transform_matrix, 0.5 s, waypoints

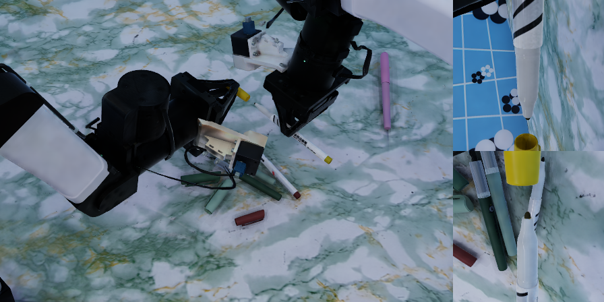R 287 -40 96, -20 16 -97, 77 -59 -26, 9. L 339 47 91, 77 -58 -28, -22 17 -96, 13. Camera -109 9 707, 49 5 -87, 10 -100 0
right matrix: 0.609 0.767 -0.203 0.287 0.793 -0.587 0.160 -0.040 0.004 -0.258 -0.966 0.096; gripper: 0.009
left matrix: -0.602 -0.217 0.768 0.339 -0.798 0.172 -0.577 0.047 -0.006 -0.961 -0.277 0.091; gripper: 0.013

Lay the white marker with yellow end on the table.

right matrix: 0.609 0.767 -0.204 0.288 0.793 -0.588 0.157 -0.040 0.000 -0.257 -0.966 0.095; gripper: 0.000
left matrix: -0.601 -0.219 0.769 0.330 -0.799 0.172 -0.576 0.034 -0.006 -0.961 -0.278 0.090; gripper: 0.000
